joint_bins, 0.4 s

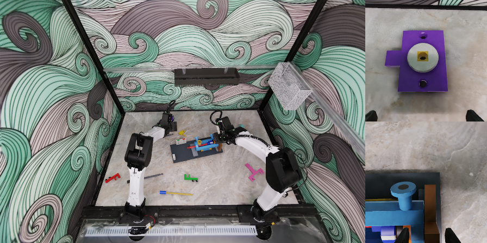R joints 23 101 72 -33 6 11, 403 -152 109, 49 9 -87, 20 -98 1, 37. L joints -16 126 86 -7 -13 -13, 553 185 55, 71 3 -71, 5 -100 0, 92. Camera -114 61 905, 64 1 -77, -1 -100 -2

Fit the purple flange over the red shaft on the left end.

128 128 128 128 128 128 103 130 144 140 132 129 129 247
